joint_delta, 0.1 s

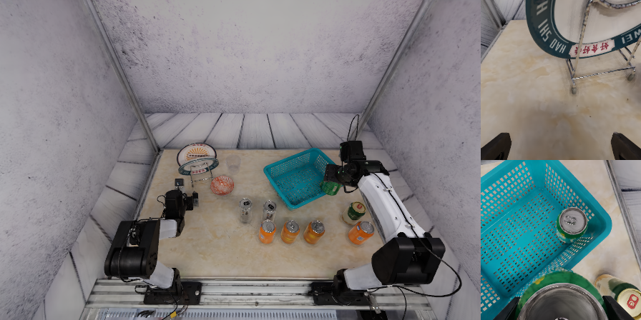R joints 0 85 81 -55 9 12, 373 -333 231, 52 -16 -84, -27 -96 1, 66. L joints 1 88 24 35 -5 0, 384 325 81, 87 9 -48, 8 -100 -6, 88. Camera -125 53 898, 66 1 -75, 0 -100 -1

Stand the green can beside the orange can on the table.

R493388418517520519495
